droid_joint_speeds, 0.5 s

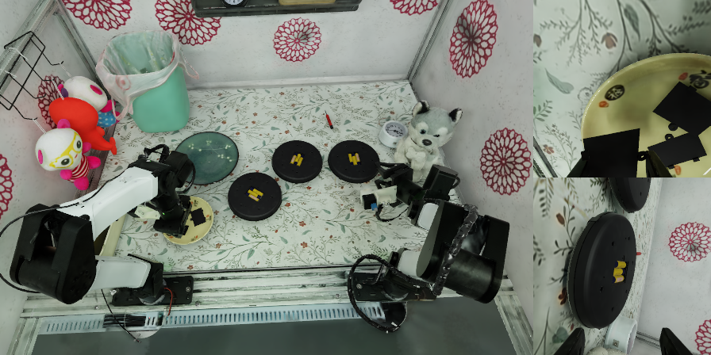R joints -26 70 13 19 -47 -117, 293 -310 84, 81 42 -40, 36 17 92, 55. L joints -20 73 40 -61 0 -102, 157 248 51, -5 2 -100, 99 -15 -5, 40. Camera -198 -1 832, 55 1 -84, -1 -100 -2

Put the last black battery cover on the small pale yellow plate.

[0.00, 0.00, 0.00, 0.00, 0.00, 0.00, 0.40, -0.02, 0.04, -0.10, 0.14, -0.01, -0.02, 0.67]
